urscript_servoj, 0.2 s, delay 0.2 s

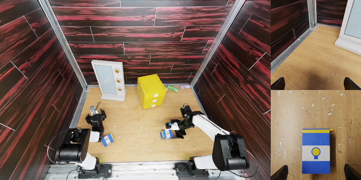R joints 2 84 49 -55 -27 -91, 221 -214 79, -3 47 -88, 100 6 -1, 81. L joints -2 92 19 53 -28 -6, 371 368 103, 85 44 -29, 45 -89 -5, 87. Camera -76 60 882, 66 -2 -75, -2 -100 1
servoj([0.0370, 1.4619, 0.8564, -0.9681, -0.4780, -1.5842]) # right
rq_move(17) # right
servoj([-0.0357, 1.5992, 0.3358, 0.9271, -0.4923, -0.1048]) # left
rq_move(0) # left

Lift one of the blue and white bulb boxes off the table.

servoj([0.1909, 1.4684, 0.7975, -0.8307, -0.3721, -1.4225]) # right
rq_move(21) # right
